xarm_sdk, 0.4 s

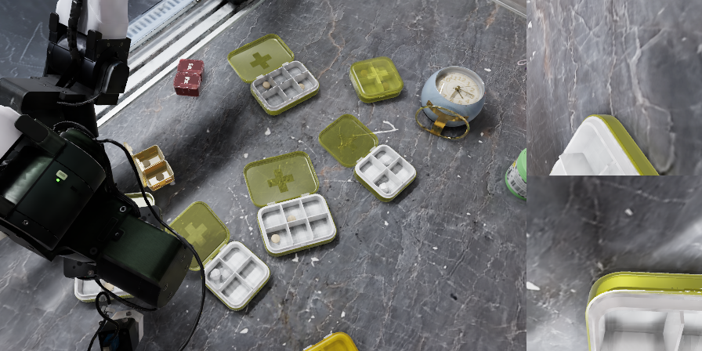R 257 -201 37, -8 15 -99, -66 -75 -6, 9. L 207 -241 26, 61 -54 -58, -71 -5 -70, 0. Camera 484 -221 569, -31 34 -89, 74 67 0
right.set_servo_cartesian([256.9, -201.5, 37.3, -176.8, 9.1, -40.7])
right.set_gripper_position(81)
left.set_servo_cartesian([206.6, -240.7, 26.0, -129.6, -24.4, -112.8])
left.set_gripper_position(0)

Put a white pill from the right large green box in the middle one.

right.set_servo_cartesian([251.3, -204.0, 24.8, -179.7, 10.4, -41.2])
right.set_gripper_position(80)
left.set_servo_cartesian([205.5, -239.0, 21.2, -130.8, -23.4, -112.7])
